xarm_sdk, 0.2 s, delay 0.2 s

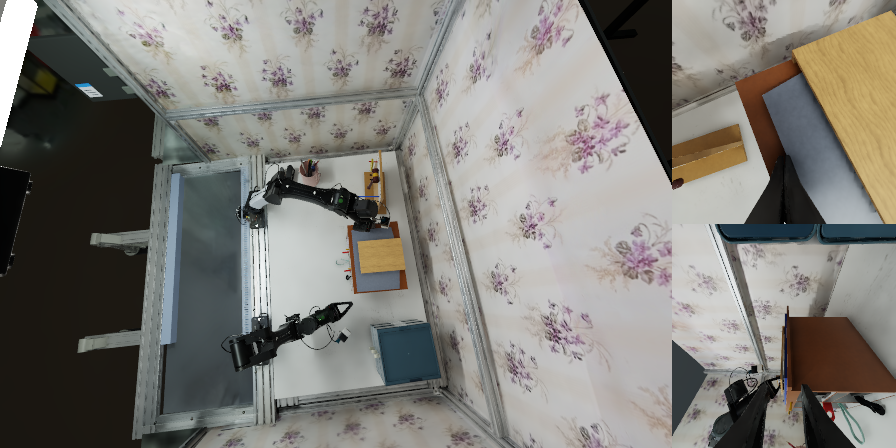R 398 -193 174, 95 32 1, 1 0 -100, 31. L 534 110 184, 54 -24 -81, -41 -91 -1, 0. Camera 352 -168 1279, 3 27 -96, 99 -11 0
right.set_servo_cartesian([397.7, -192.7, 173.8, -89.6, 0.1, -71.1])
right.set_gripper_position(296)
left.set_servo_cartesian([533.7, 110.5, 184.0, -179.2, -36.3, -24.9])
left.set_gripper_position(0)

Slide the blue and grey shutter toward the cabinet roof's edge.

right.set_servo_cartesian([397.7, -192.7, 173.8, -89.7, 0.1, -71.2])
right.set_gripper_position(292)
left.set_servo_cartesian([527.8, 82.6, 181.0, -180.2, -36.2, -27.3])
